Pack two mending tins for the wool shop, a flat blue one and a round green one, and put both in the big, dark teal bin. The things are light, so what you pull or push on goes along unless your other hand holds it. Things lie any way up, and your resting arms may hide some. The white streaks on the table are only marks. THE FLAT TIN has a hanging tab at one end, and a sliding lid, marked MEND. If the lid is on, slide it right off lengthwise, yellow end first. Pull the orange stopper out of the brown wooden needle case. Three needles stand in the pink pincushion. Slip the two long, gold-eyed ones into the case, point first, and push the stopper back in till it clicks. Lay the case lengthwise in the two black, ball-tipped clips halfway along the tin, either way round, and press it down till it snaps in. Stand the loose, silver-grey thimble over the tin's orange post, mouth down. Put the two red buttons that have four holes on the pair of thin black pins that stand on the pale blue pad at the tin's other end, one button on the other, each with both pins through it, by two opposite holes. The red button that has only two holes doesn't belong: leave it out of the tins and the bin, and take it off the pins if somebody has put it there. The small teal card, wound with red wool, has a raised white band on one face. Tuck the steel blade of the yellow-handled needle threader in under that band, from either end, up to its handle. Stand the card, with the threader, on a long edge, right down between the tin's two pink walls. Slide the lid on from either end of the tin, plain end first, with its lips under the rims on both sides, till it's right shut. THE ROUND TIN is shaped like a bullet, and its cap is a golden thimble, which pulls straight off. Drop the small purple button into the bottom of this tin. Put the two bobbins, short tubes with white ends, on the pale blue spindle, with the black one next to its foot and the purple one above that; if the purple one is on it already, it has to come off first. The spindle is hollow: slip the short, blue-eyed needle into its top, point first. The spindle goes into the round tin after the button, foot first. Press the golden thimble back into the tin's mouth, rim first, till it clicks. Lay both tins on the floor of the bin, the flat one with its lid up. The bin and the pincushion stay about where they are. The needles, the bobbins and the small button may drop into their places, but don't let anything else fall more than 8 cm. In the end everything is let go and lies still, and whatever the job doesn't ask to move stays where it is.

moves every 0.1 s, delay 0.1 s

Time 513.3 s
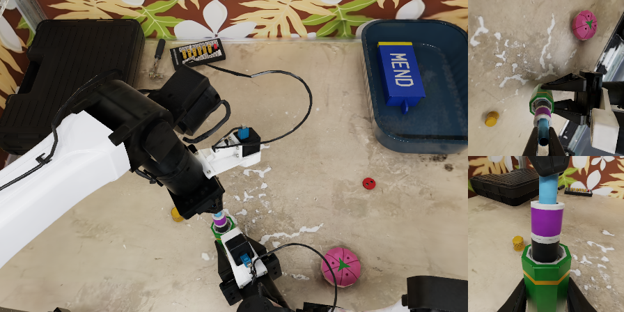C561 R491659297454528584587497549039 L489635302536593489546472416011

R497494500
R496494500
R496494500 L500502500
R496494500
R496494500
R496494500
R497494500
R497494500 L500502500
R497495500 L501502500
R497495500 L501503500
R497495500 L501503500
R497495500 L501503500
R498496500 L501503500
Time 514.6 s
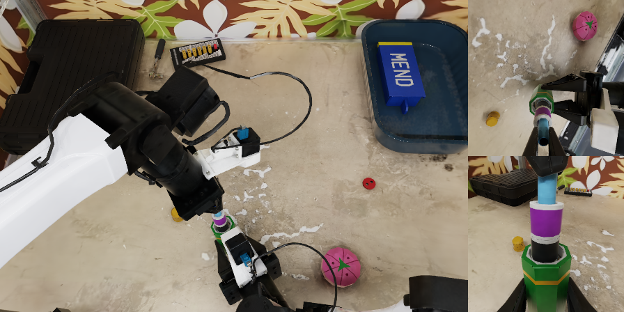C561 R491658297454528584587498548039 L488635302536593491546474415011

R498496500 L501503500
R498496500 L501503500
R498496500 L501503500
R498496500 L501504500
R498497500 L501504500
R498497500 L502504500
R499497500 L502504500
R499497500 L502504500
R499498500 L502504500
R499498500 L502504500
R499498500 L502504500
R499498500 L502504500
R499498500 L502504500
R499498500 L502504500
R499498500 L502504500
R499498500 L500497503
R499498500 L498490506499499500490
L498486507
R501503500 L498488507
R504510499500500496490 L500495506
R505514499499500494490 L501499505
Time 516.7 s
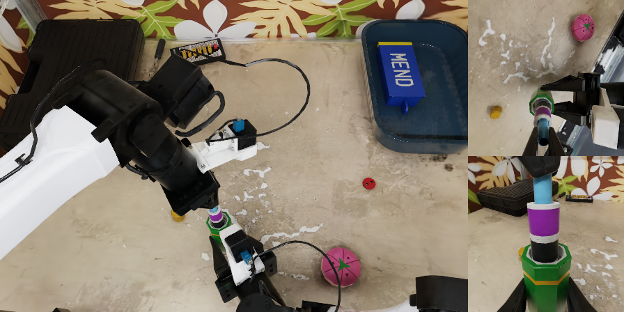C561 R489653298452524585587504548039 L487630302536593491547474416011

R506515499499500493490 L502501505
R506515499499500493490 L502501506
R506515499499500493490 L503503505
R506515499499500494490 L504504504499501499490
R505514499499500494490 L504504504
R505513499499500495490 L504504503
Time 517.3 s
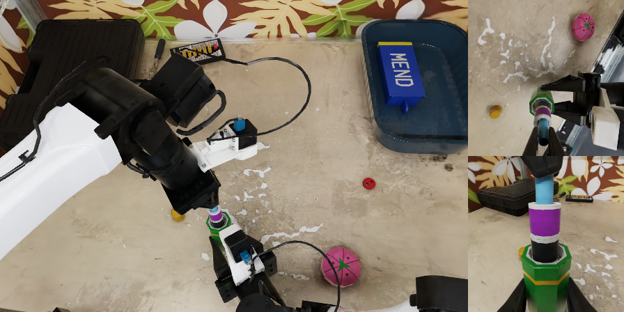C561 R489654298452524584587503549039 L487631302535593490547473416011

R505512499499500495490 L504505502
R505512499499500495490 L503506502
R505511499499500496490 L503507501
R504510499500500496490 L503506501
R503508499500500497490 L503505501
R502506499 L503503502
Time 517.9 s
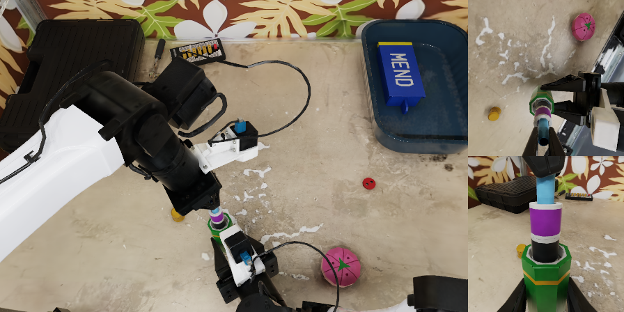C561 R490655298453526584587501549039 L488632302535593490547473416011

R502504500 L503503502
R502504500 L503503501
R502503500 L503504501
R501502500 L503503501
L503503501
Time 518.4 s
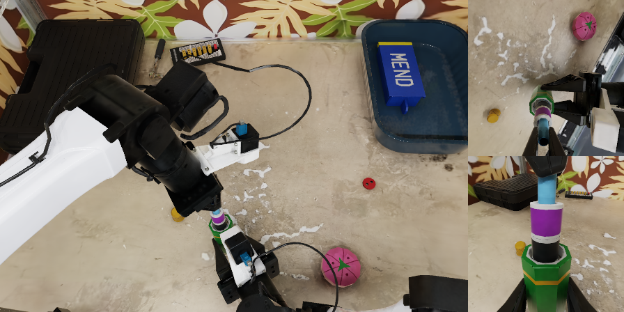C561 R490657298453527584587500549039 L488634302535593489547473416011

L502503501
L502503501
R500498500 L502503500
R499497500 L502503500
R499496500 L502503500
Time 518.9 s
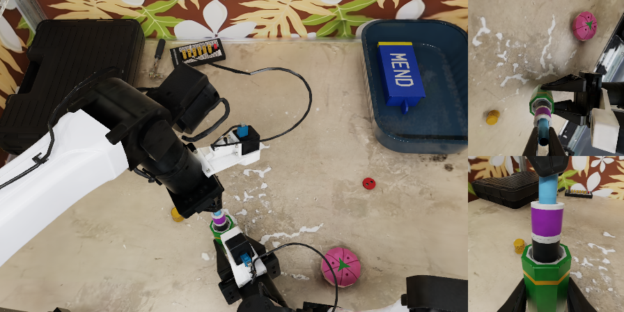C561 R491658297454527584587498549039 L489635302536593489546472416011

R498495501 L502503500
R498495501 L502504499
R498494501 L501503499
R497493501 L501503499
R497492501500500503490
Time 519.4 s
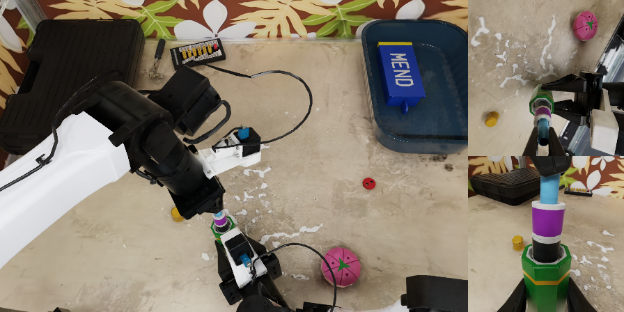C561 R491659297454529584587497549039 L489635302536593489546472416011

R497492501500500503490
R497492500500500503490
R497492500500500504490
R497492500500500504490
R497492501500500504490
R497493500500500504490
R497493500500500503490
R497493500500500503490
R497493501501500503490
R497493501501500503490
R497494500
R497494500500500503490
R497494500500500503490
R498494501
R498495501 L500502499
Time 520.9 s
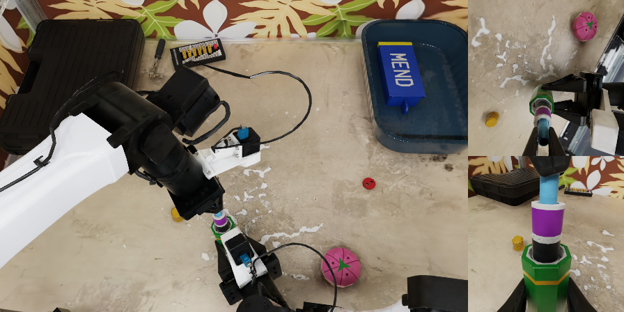C561 R491658297454528584587497549039 L489635302536593490546473416011

R498495500 L500502499
R497495500 L501503499
R498496500 L501503499
R498496500 L501503500
R498496500 L501503500
R498496500 L501503500
R498496500 L501503499
R498497500 L501503500
R498497501 L501504500
R498497501 L501504500
R498498500 L501504500
R498498500 L501504500
R498498500 L501504500
R498498501 L501504500
R498498500 L501504500
R498498500 L501505500
R499498500 L501505500
L501505500
L501505499
L501505499
L501505500
L501505499
L501505499
L500498502
L498491506
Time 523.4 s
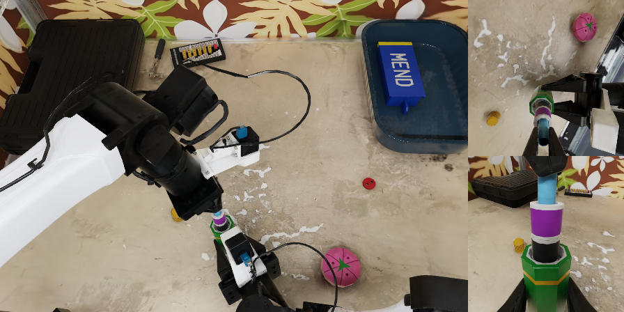C561 R490657298453527584587499548039 L488633302536593491547474416011

L498487507
R503505500 L499489506
R505512499500500496490 L500496504
R506515499499500494490 L501500503
R506516499499500494490 L501501503
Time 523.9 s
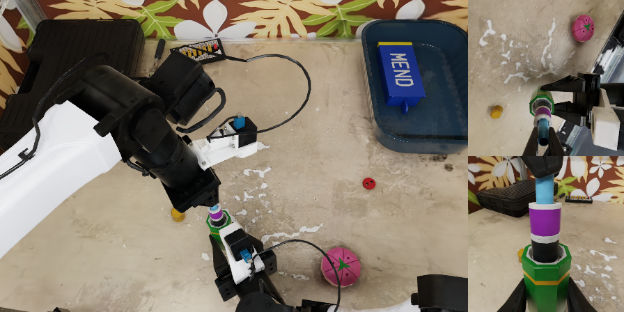C561 R489653298452524585588503548039 L487630303535593490547473416011

R506516499499500494490 L502502504
R506516499499500494490 L503503503
R506515499499500494490 L504505502
R506515499499500494490 L504505501
R506514499499500495490 L503506501
R506514499499500495490 L503507500
R505513499499500495490 L503507500
R504510499499500496490 L503506500
R504508499499500496490 L503505500
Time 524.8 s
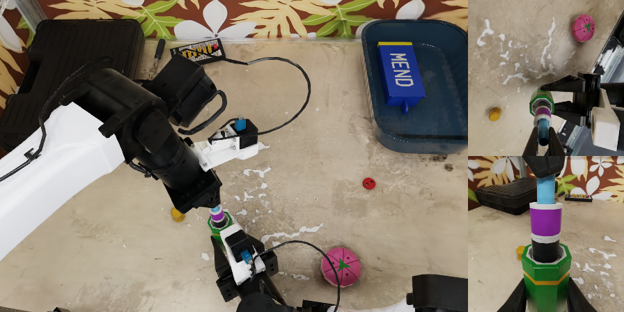C561 R490655298453525585588502548039 L488632303536593490547472416011

R503507499499500497490 L502504500
R502506499499500497490 L502503500
R502505499 L501503500
R501504500 L501504500
R501504500 L501504499
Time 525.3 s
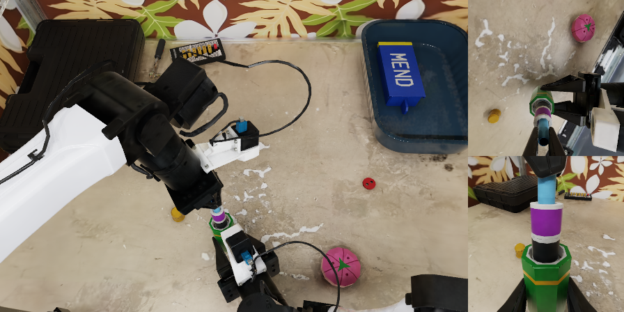C561 R490656298453526584588500548039 L488633302536593489547472416011

R501502500 L502503500
L502503500
L501503499
L501503499
R499498500 L501503499
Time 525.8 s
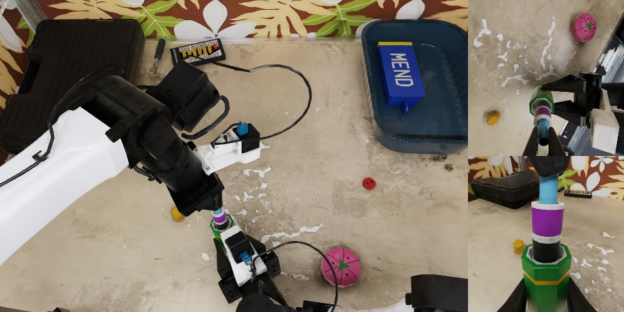C561 R491658298454528584587498549039 L489634302536593489546472416011

R499497500 L501503499
R499496500 L501503498
R498495501 L501504498
R498494501501501503490 L501504498
R497494501501501503490 L500503498
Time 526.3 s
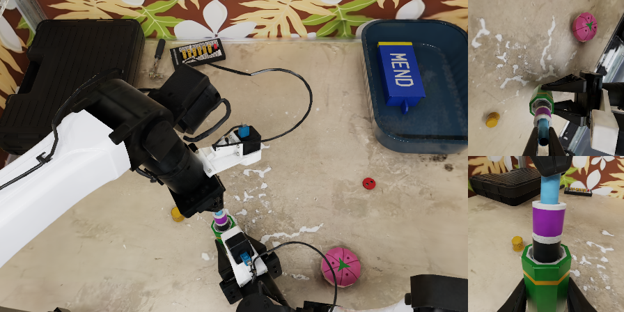C561 R491659298454529584587497549039 L489635302536593489546472416011

R497493501501501504490 L500501498
R497491501501501504490 L500501498
R497491501501501504490
R497492501501501504490 L500500498
R497492501501501504490 L500500498
R497492501501501504490 L500500498
R497492501501501503490 L500500498
R497492501501501503490 L500500498
R497492501501501503490 L500500498
R497493501501500503490 L500501498
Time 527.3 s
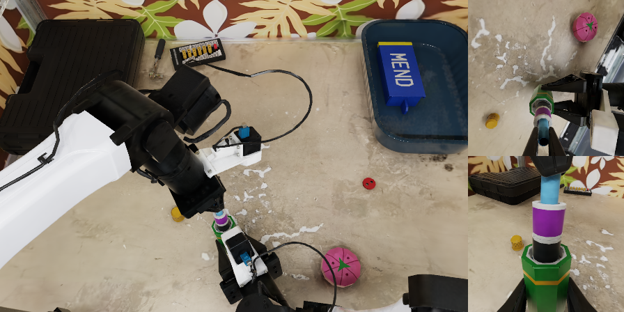C561 R492659298455529584588497548039 L489635302537592489546472416011

R497493501501500503490 L500501498
R497494501 L499501498
R497494500 L499502498
R497495500 L499503498
R497496500 L500503498
